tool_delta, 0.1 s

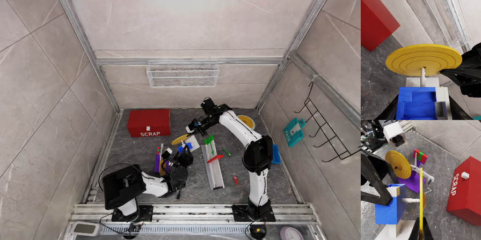R 43 681 459, -78 60 -20, -44 -28 86, 3. L 14 723 391, 11 5 99, 57 -82 -2, 56. Camera 901, 0 77 64, 100 0 0

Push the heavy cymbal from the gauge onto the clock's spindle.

R498496501502500500497 L500500500500500500460
